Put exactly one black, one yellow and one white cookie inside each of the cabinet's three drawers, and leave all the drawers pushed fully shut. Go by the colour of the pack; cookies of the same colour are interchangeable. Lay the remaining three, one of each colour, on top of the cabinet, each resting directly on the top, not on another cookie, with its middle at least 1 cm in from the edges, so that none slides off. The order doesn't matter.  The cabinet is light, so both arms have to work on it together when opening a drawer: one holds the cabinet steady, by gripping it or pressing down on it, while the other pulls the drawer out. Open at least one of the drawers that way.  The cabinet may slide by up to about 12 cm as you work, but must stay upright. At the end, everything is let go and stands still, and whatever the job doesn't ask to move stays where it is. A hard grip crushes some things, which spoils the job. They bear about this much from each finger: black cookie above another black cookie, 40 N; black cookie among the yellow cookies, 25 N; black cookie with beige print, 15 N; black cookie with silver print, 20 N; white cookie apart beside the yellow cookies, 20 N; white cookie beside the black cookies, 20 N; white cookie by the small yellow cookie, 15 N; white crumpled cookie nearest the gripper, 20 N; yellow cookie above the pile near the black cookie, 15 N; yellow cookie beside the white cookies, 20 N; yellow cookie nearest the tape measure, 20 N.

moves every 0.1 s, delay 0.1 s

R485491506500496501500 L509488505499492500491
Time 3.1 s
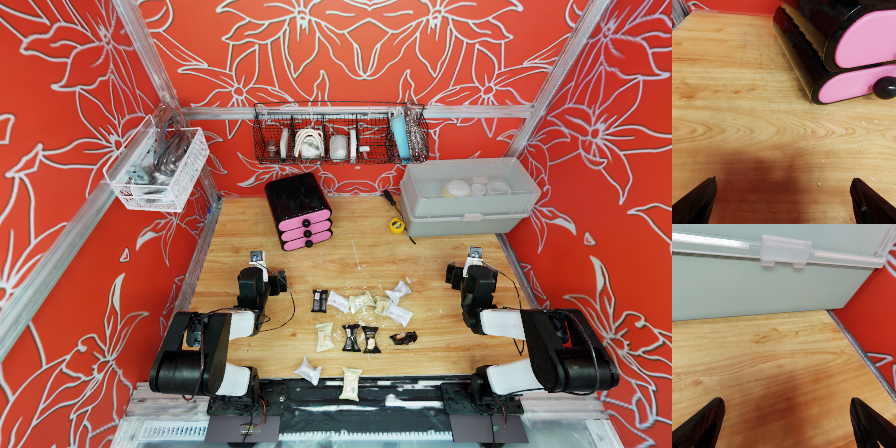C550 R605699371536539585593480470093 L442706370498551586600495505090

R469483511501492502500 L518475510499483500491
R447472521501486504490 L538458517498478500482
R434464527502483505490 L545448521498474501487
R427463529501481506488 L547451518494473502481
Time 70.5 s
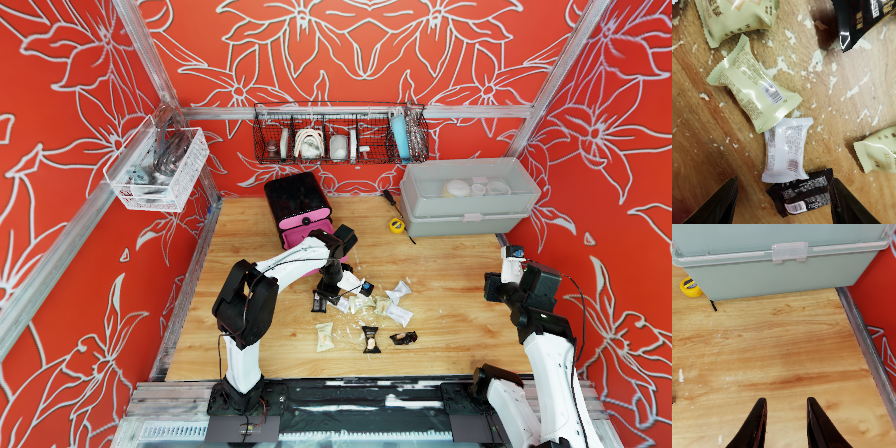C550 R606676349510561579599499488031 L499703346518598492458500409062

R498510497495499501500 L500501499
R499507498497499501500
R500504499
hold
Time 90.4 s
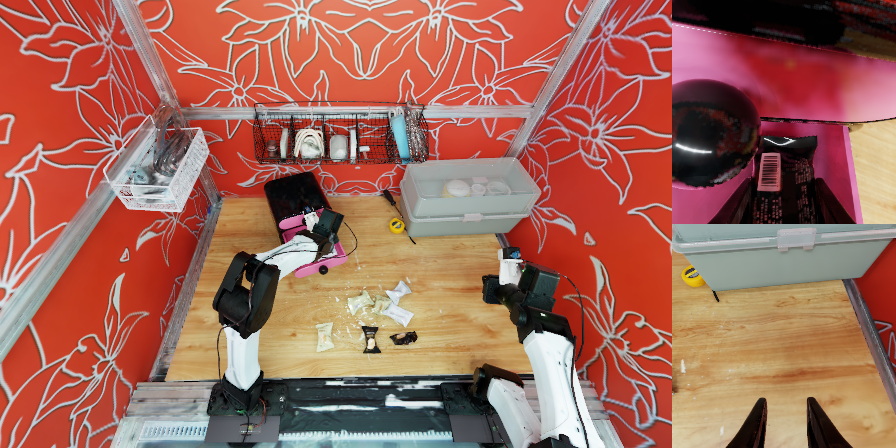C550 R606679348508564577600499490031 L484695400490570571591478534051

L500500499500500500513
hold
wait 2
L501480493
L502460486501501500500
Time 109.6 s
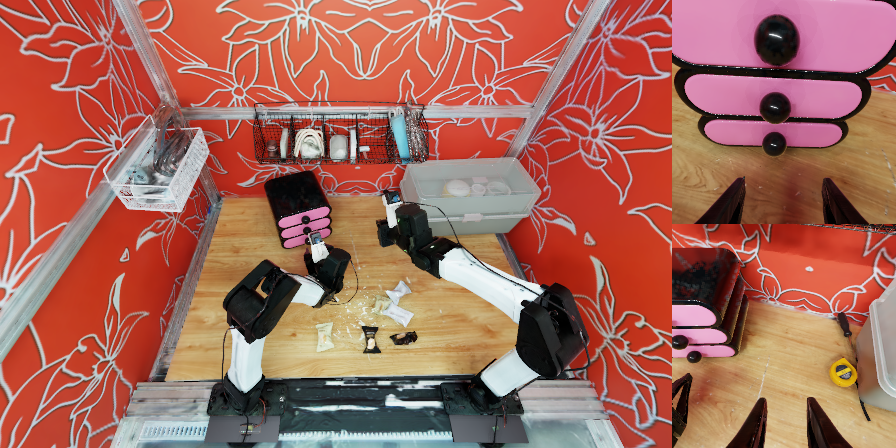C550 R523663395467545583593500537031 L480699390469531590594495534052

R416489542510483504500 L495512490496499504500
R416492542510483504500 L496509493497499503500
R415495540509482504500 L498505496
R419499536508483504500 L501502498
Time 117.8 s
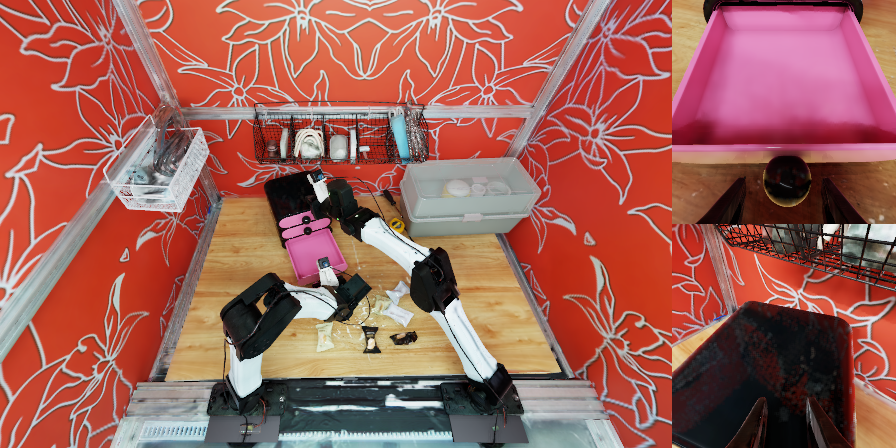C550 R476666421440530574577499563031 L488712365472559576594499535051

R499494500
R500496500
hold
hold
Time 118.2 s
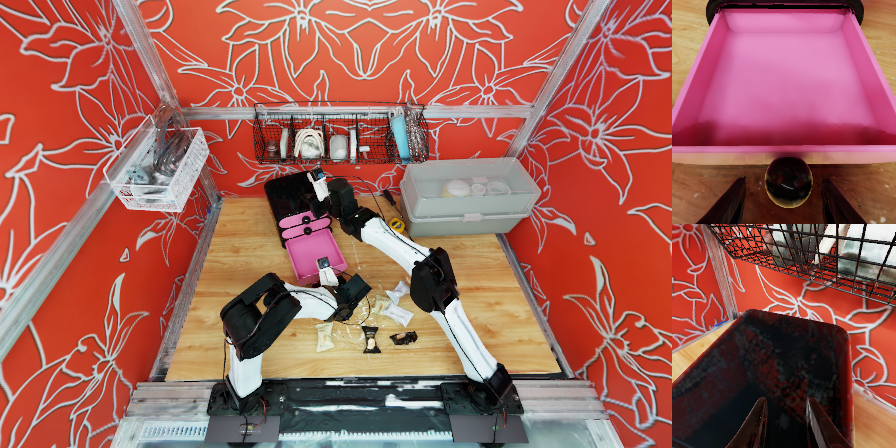C550 R476665421439529574577499563031 L488712365472558576594499535051

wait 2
R509472495504502503500 L505494489501499498500
R516444490508503508500 L509488478502498496500
R536444479504506506500 L509477467498502495500
R551442470501509504500 L505469462493506495500
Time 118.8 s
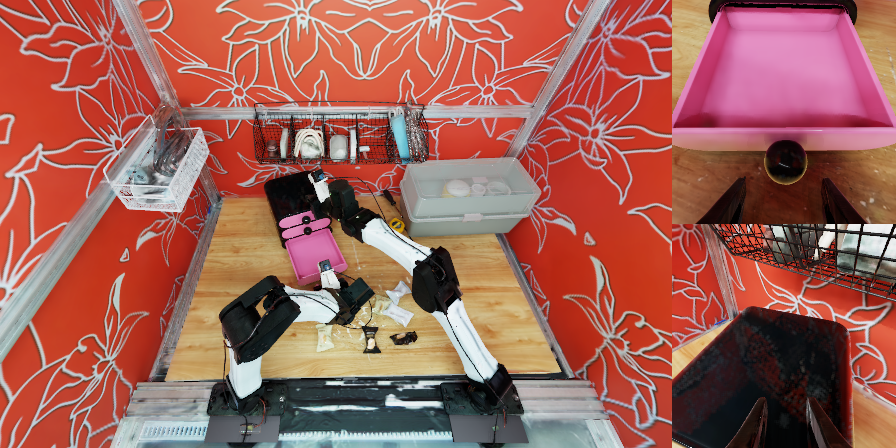C550 R478663418440529574578500563031 L491709359475558577594496534051

R566455465499513503500 L497470447486510495505
R573471467498515503500 L493479430479515496505
R578496466496516501500 L491500412473517499507
R579511465494517500500 L489517404469518502505
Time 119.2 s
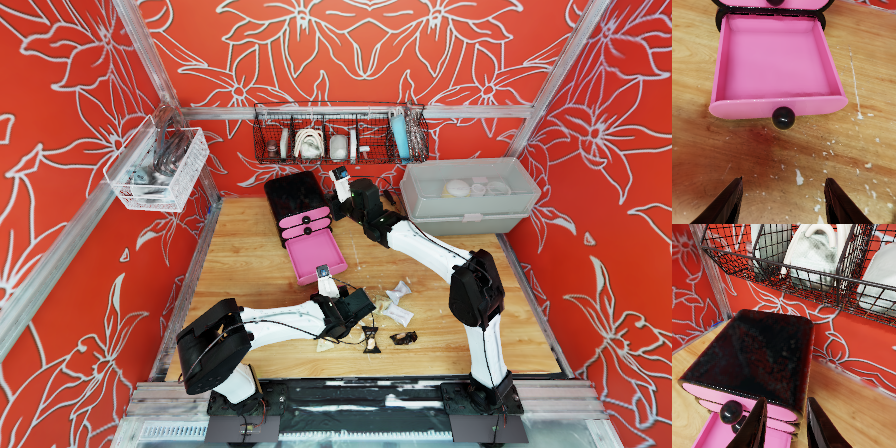C550 R499654406448531579584502554031 L492695341492566574597489520057

R580516463493517499500 L488528417472514505505
R579512461494516499500 L487531432476510507500
R579506460495516500500 L490523460484505506500
R580506460495516500500 L494514480491502505500
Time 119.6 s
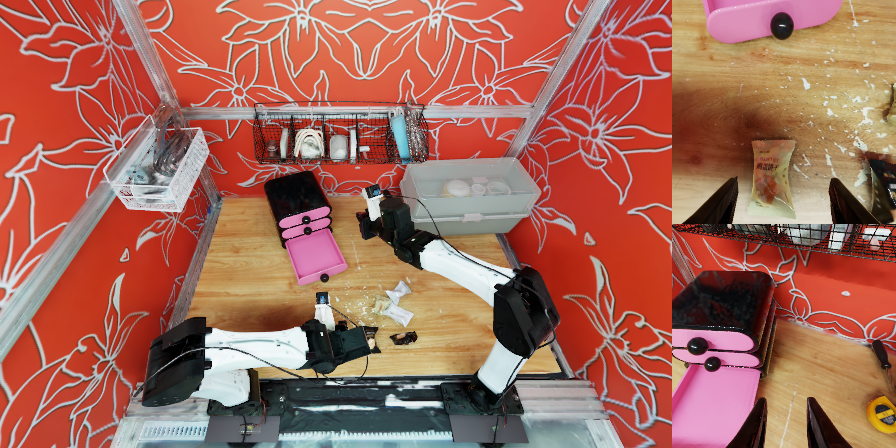C550 R523662393461541583591503541031 L491701319500580560600496506062

R579510459494516499500 L495508492495500503500
R580517457492515498500 L497506495496500502500
R579522455490515497500 L498506495496500502500
R579525453489514496500 L498506496496500502500
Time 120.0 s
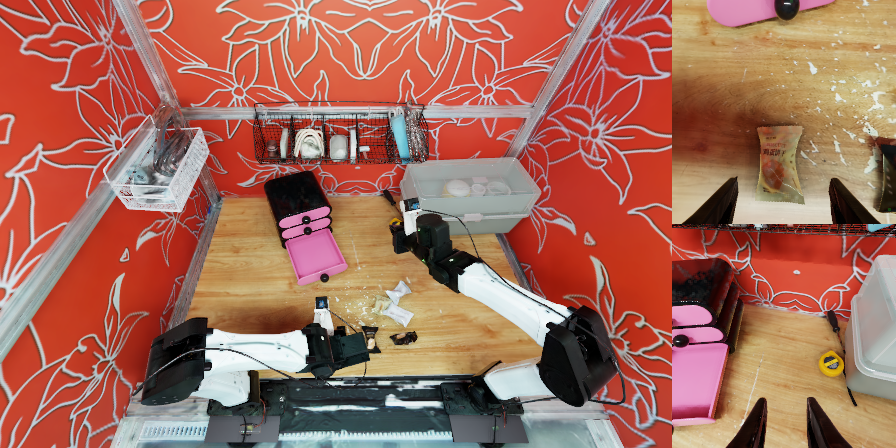C550 R551664379476544586597505524031 L490702318499581559600497506062

R576527452489513496500 L498506496496500502500
R575530451488512495500 L498505496496500502500
R572533450487510495500 L499504497497500502500
R569534449486508494500 L499503498
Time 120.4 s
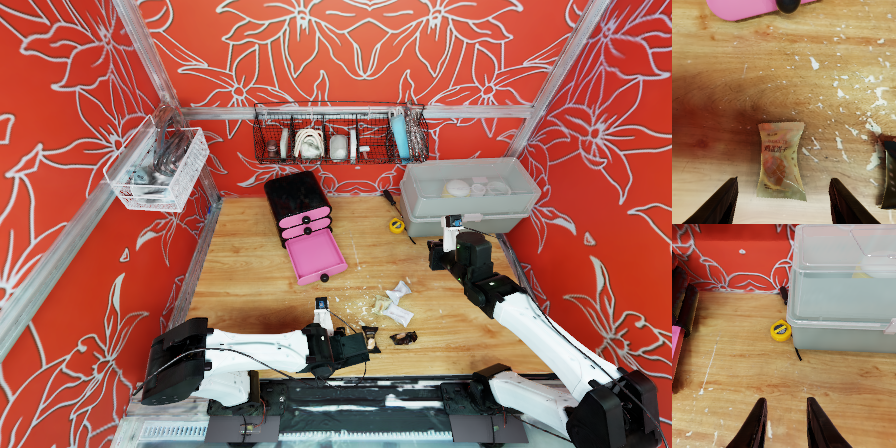C550 R578667366493550587600504506031 L490703317498582557600499506062

R565537448484505494500
R561538448483503495500
R552537455484504497500 L501499501
R544535463485506499500 L502499501
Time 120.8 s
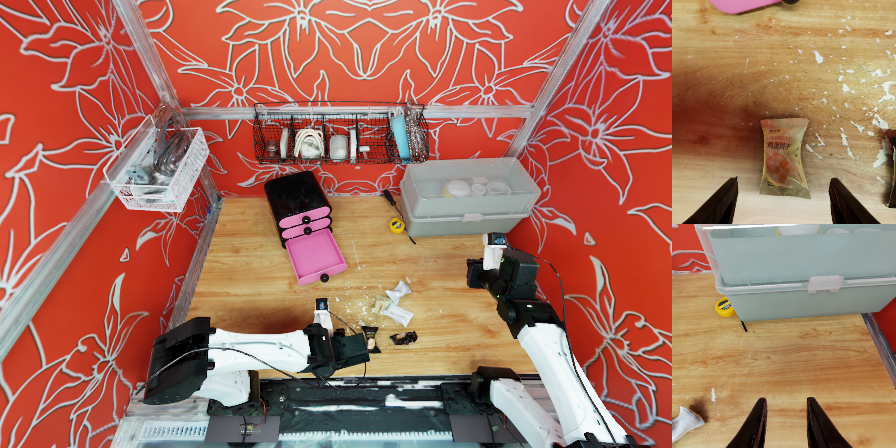C550 R603673353509557581599500489031 L489703317497583556600499506062

R520528476488502500500 L502499501
R502521485492497501500 L502499501
R492516491494495501500 L502498501
R492514492495496501500 L502498501
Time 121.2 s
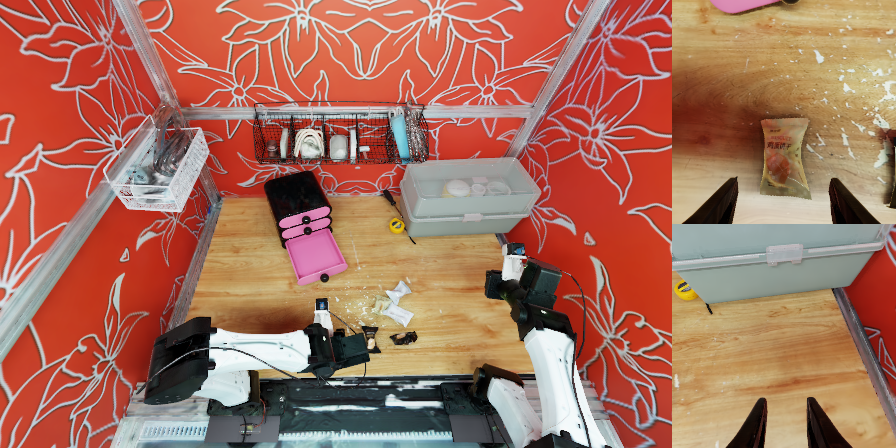C550 R607676350511561578599499487031 L489704317497583556600500506062

R494512492495497501500 L502498501
R494512493495497501500 L502498501
R495510494496498501500 L502498501
R497506495
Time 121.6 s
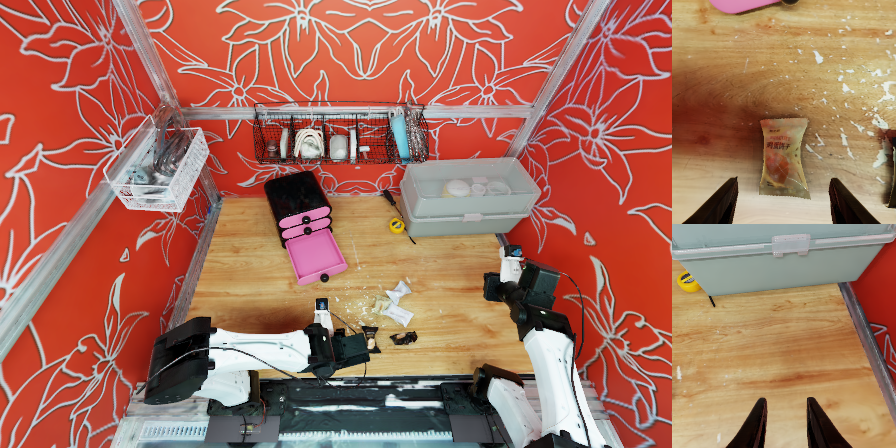C550 R606679349509564576599499489031 L490703317497583556600499506062

R498502497
hold
hold
hold
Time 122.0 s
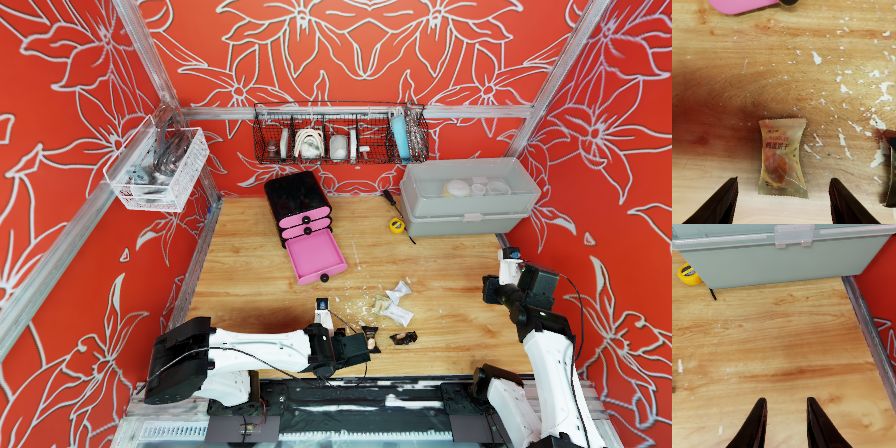C550 R606679348509565576599499489031 L490703317497583556600499506062

hold
L506508509502502496500
L513516517503503493500
L510526518503502494500
L505531513502501496500
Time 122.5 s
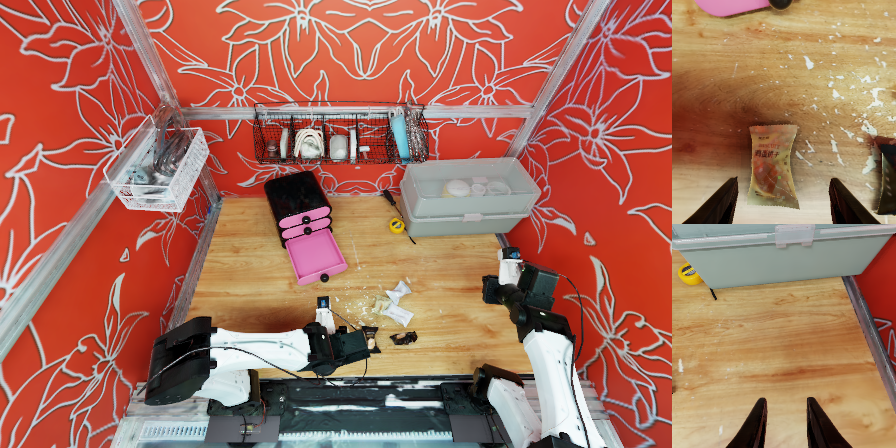C550 R606679348509565576599499489031 L492706321501582558600494506062

L496533504500501501500
L488533499498500505500
L489523498498500505495
L491514499499500503495
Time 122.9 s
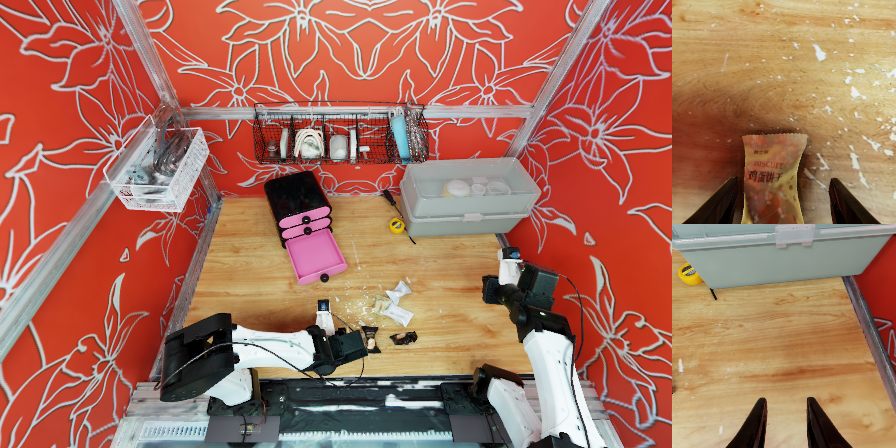C550 R606679348509565576599499489031 L490715321498582557600498506061

L494507500499500501495
L494506500499500501495
L493506499499500502495
L493506499499501502495
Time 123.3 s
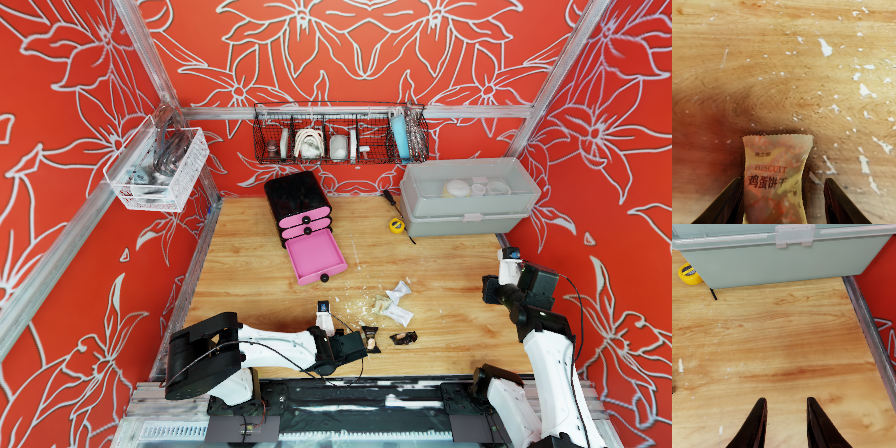C550 R606679348509565576599499489031 L490716321499582557600497506053

L494505498499501502495
L496503499499500501495
L500501499499500500495
L500500500500500500495
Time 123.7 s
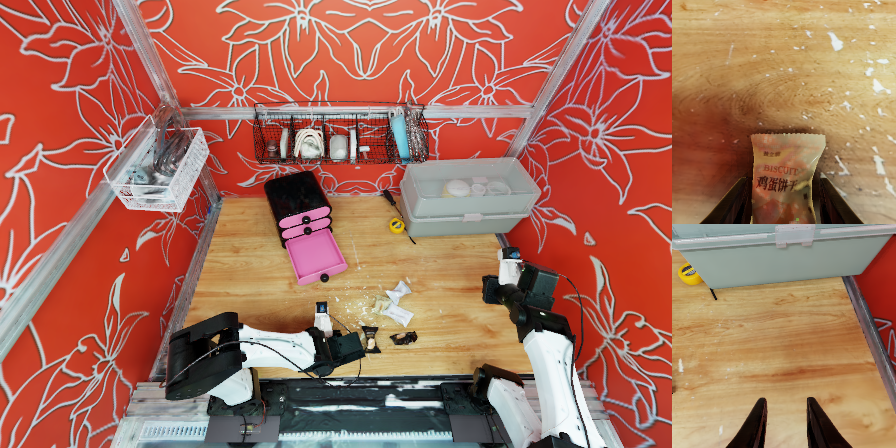C550 R606679348509565576599499489031 L489717321497582557600499506046

L500500500500500500495
L500500500500500500495
L500500500500500500495
L500500500500500500495
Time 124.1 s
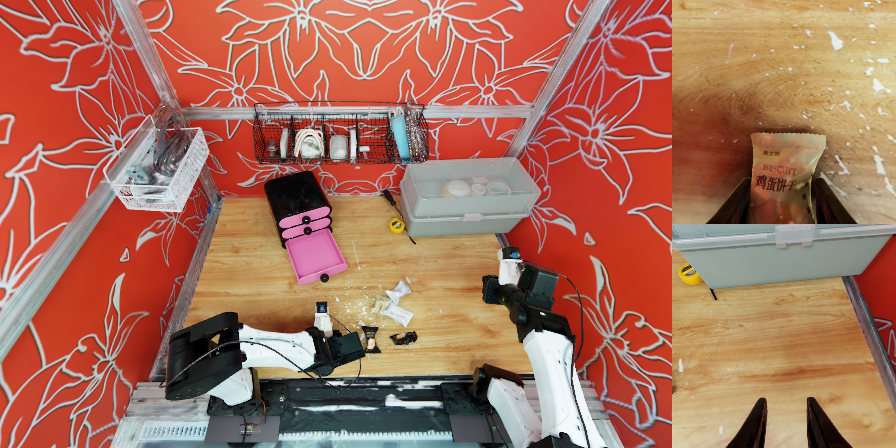C550 R606679348509565576599499489031 L489717321497582556600499505041

L500500500500500500495
L499489499500500500509
L497478499
L500467500
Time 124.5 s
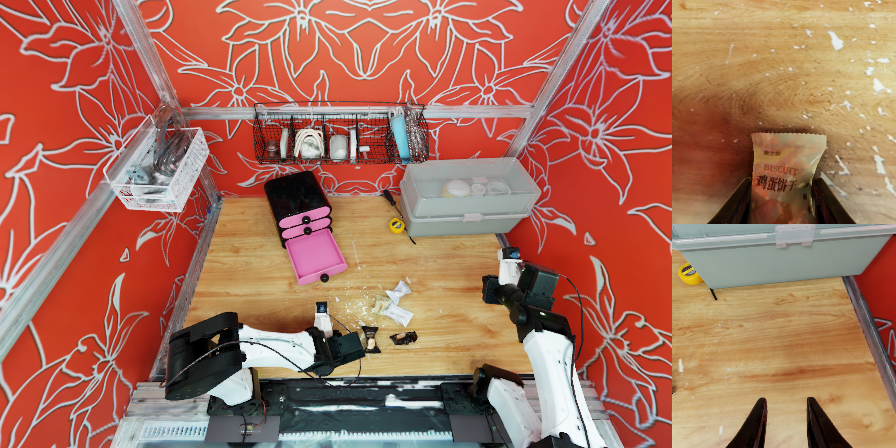C550 R606679348509565576599499489031 L488716321497583556600500505041

L504459501
L504469501
L499483500
L496493499
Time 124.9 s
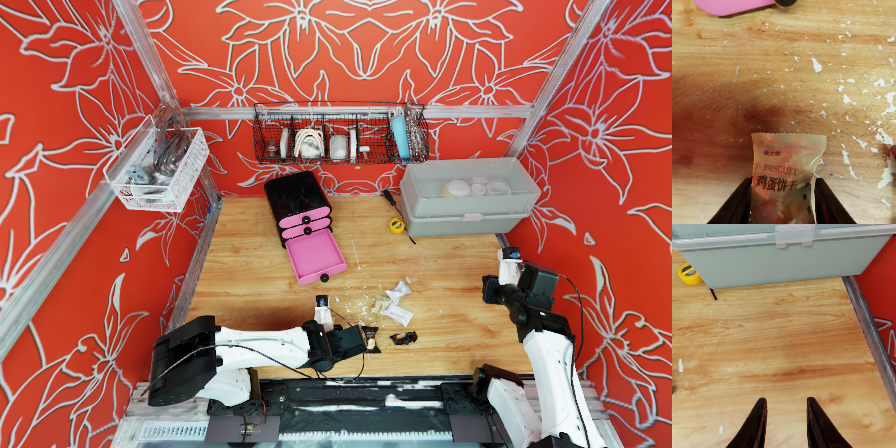C550 R606679348509565576599499489031 L490707321499582557600498505041

L497495499
L500494500
L501494501
L503494501
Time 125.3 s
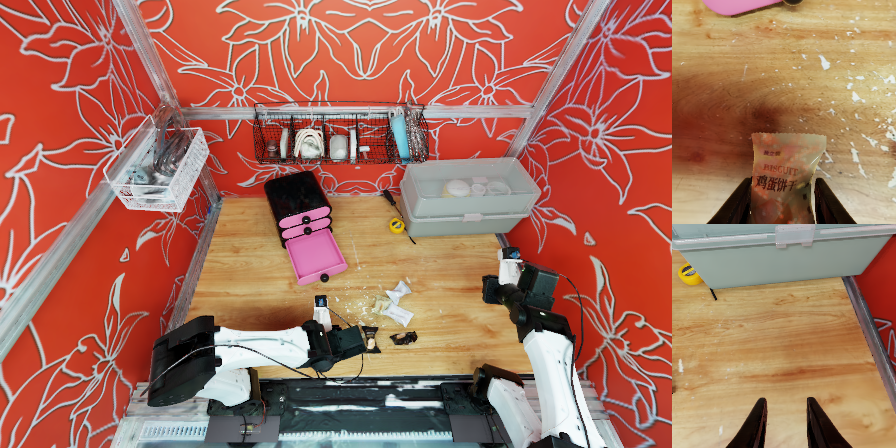C550 R606679348509565576599499489031 L488707321497583556600500505041

L503495501
L502496501
hold
hold
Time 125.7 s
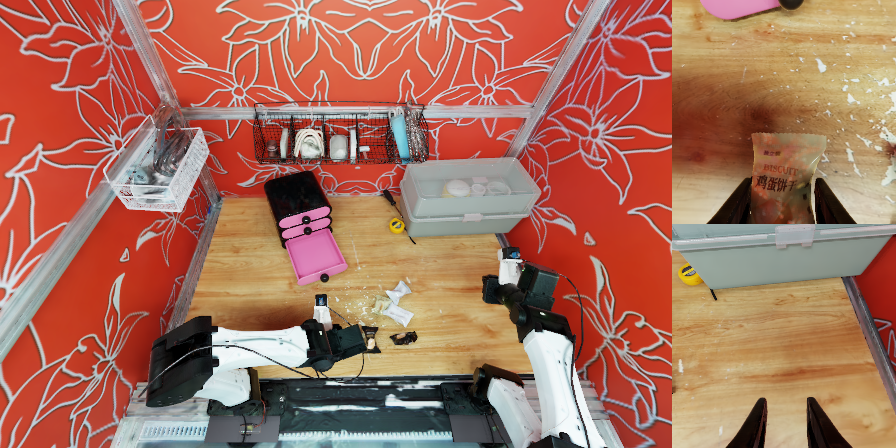C550 R606679348509565576599499489031 L489706321498583556600499505041

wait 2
L497490516500500501500
L493481532499501502500
L491472557499498501500
L491469571499497501500
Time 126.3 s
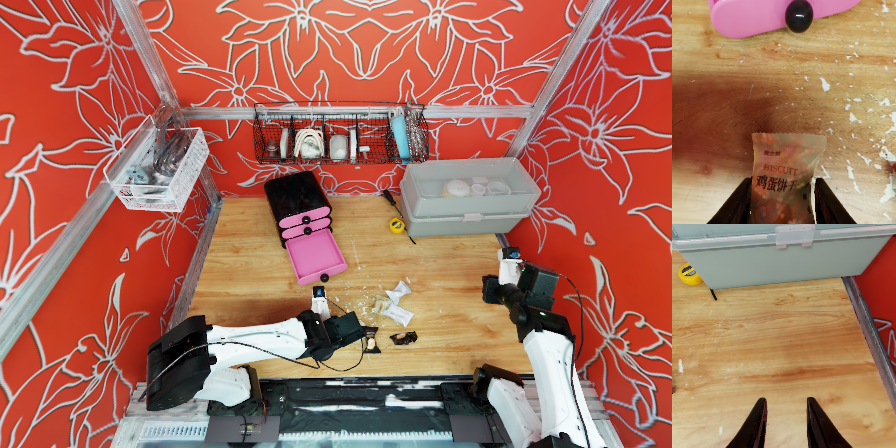C550 R606679348509565576599499489031 L486700331495582556599499511041

L495476581499495501500
L501487585499495501500
L507503586499494501500
L512512586500492500500
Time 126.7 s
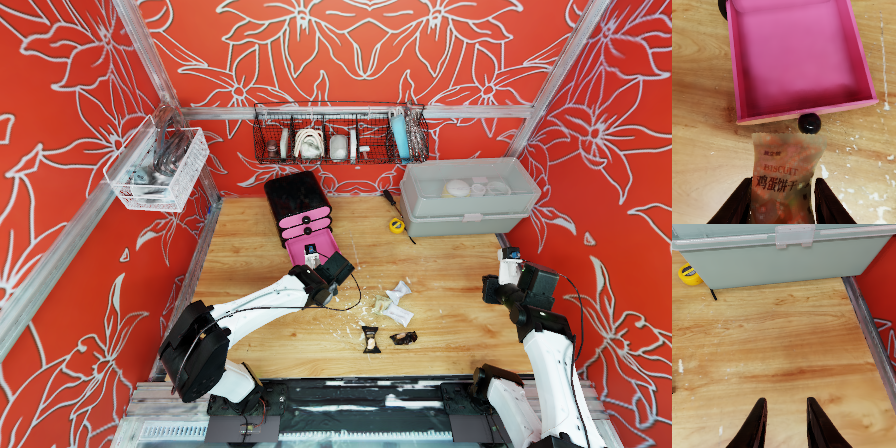C550 R606679348509565576599499489031 L483692359487582555597499525041

L518522582501492498500
L521528578502492498500
L520532555503494496500
L519534535504496496500
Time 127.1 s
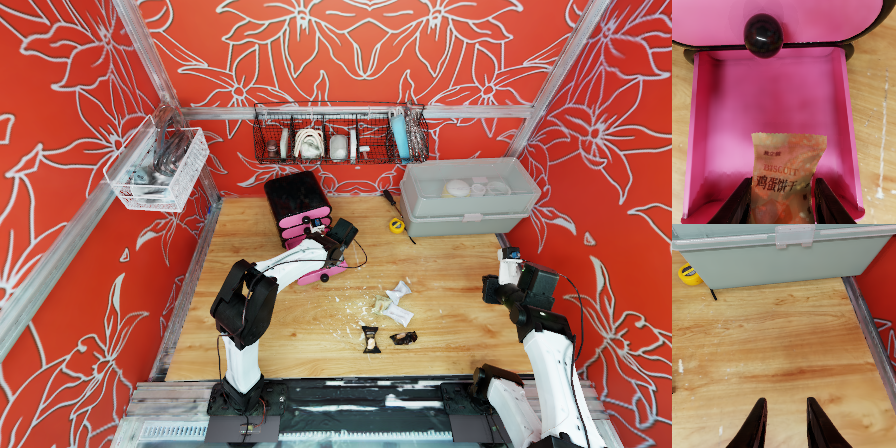C550 R606679348509565576599499489031 L488699385481582554594499534041

L511537507501499498500
L507538495499499500500
L504532492
L502526494
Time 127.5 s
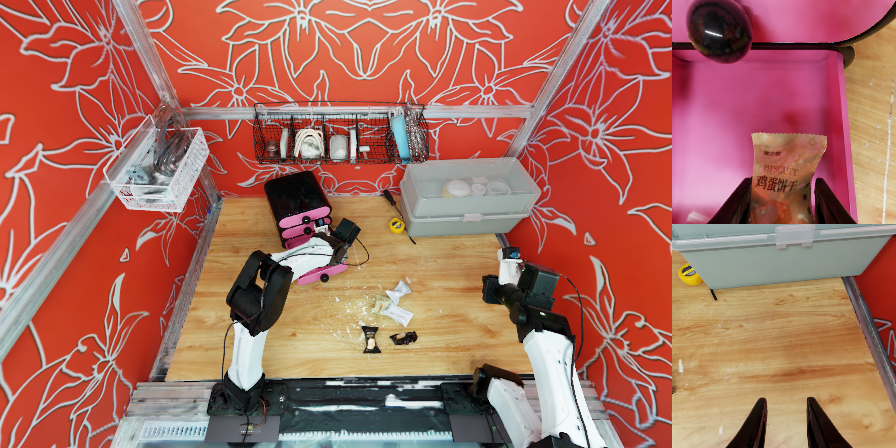C550 R606679348509565576599499489031 L488707386481582554593499536041

L504519497
L504515498
L503515497
L503515497
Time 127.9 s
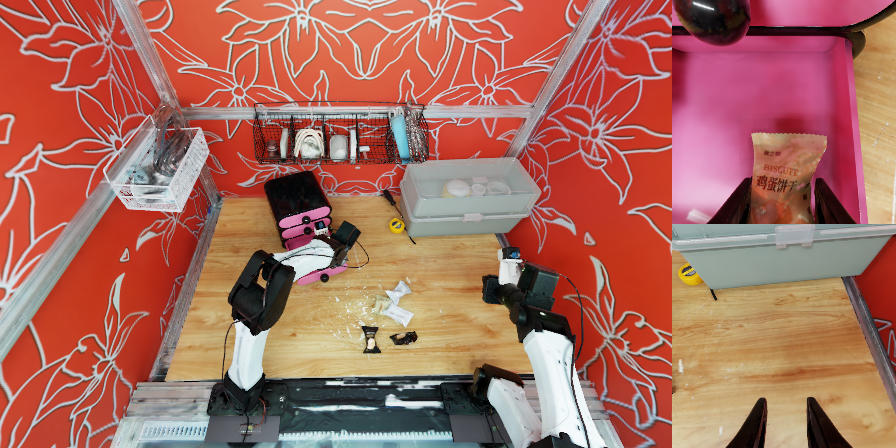C550 R606679348509564576599499489031 L489708386481582554593498536041

L502514497
L500509498
L499503500
hold
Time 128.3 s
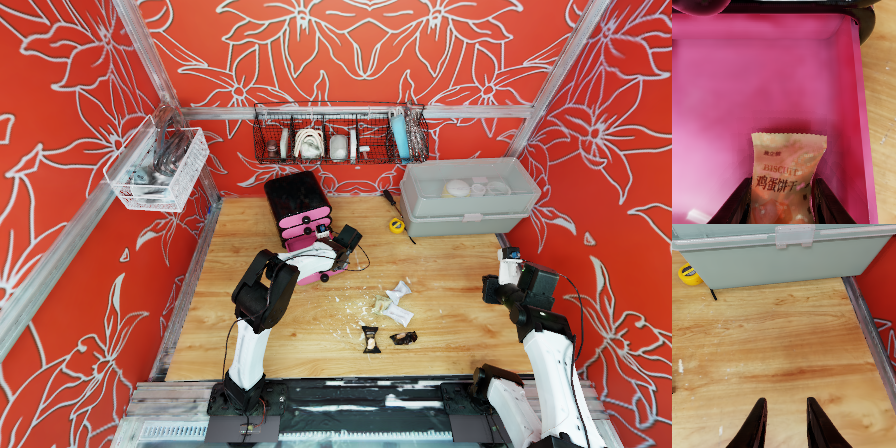C550 R606679348509564576599499489031 L489711386481582554593499536041

hold
L499501498
L499501499
L499501498
L499501498
L499501498
L499501498
L499501498
L499501498
L500501498499501500517
L500501498499501500517
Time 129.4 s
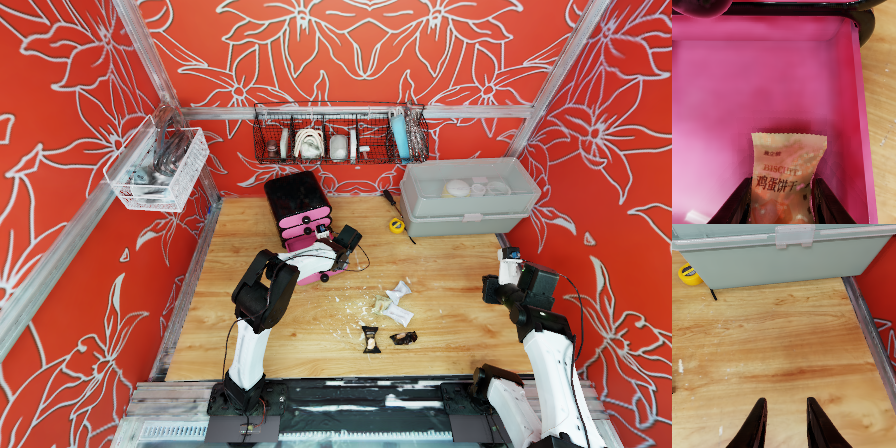C550 R606679348509564576599499489031 L489711386480582554593499536053

L500501498499501500510
hold
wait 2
L498482502
L496464506498502500500
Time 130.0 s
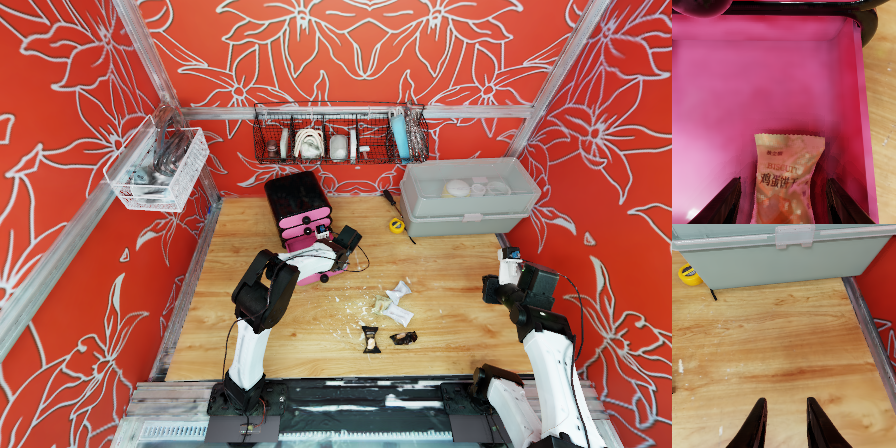C550 R606679348509564576599499489031 L489711385480582553593500535058

L507454502496514503500
L518447498494526505500
L532450489493542507500
L543457480490553510500
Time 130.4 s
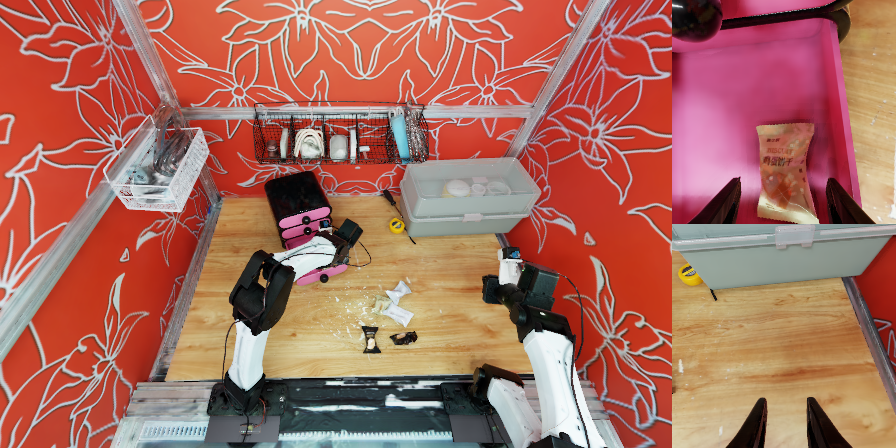C550 R606679348509564576599499489031 L491703383485586548598508518058

L550466472489560511500
L554471469489563511500
L552473468490563509500
L549474469491563508500
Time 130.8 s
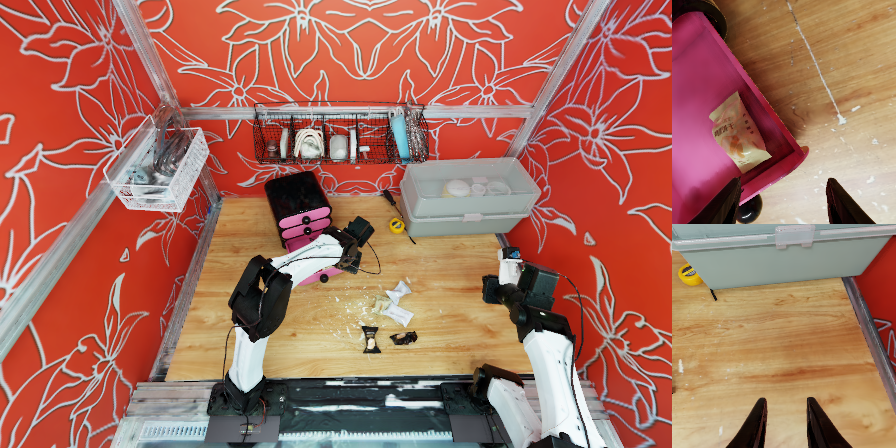C550 R606679348509564576599499489031 L506698371500593537589517458058

L549478468492563506505
L549485467492564505505
L548496465492564505500
L548503464492564505500
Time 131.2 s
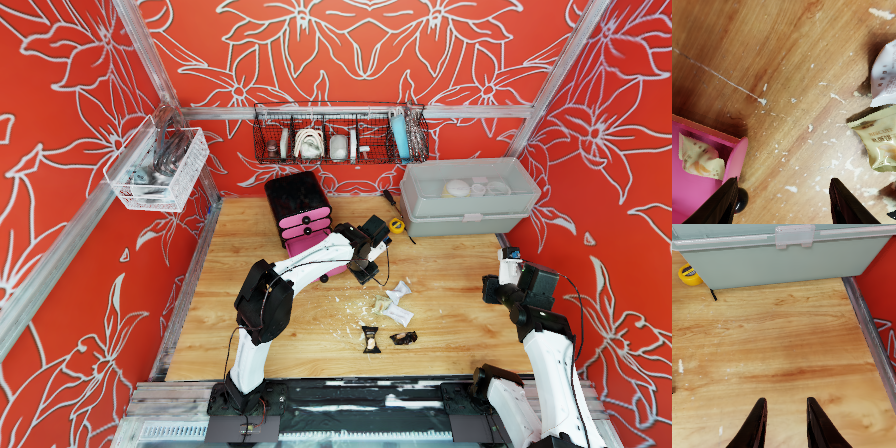C550 R606679348509564576599499489031 L519693360513596524548515413062

L547507462493564503500
L548507462493564501500
L546509459492566499500
L544511458492567498500
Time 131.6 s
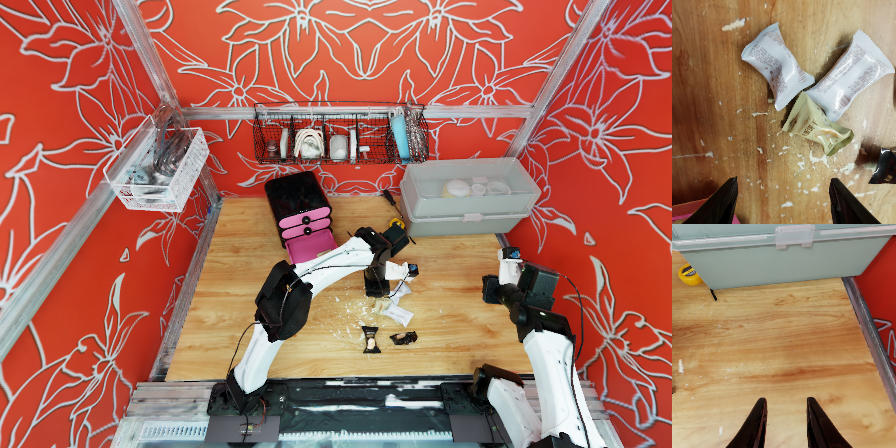C550 R606679348509564576599499489031 L533699346516599502479505402062

L539514464493556497505
L536515470494543497505
L525508482496527497500
L515501492498515497500
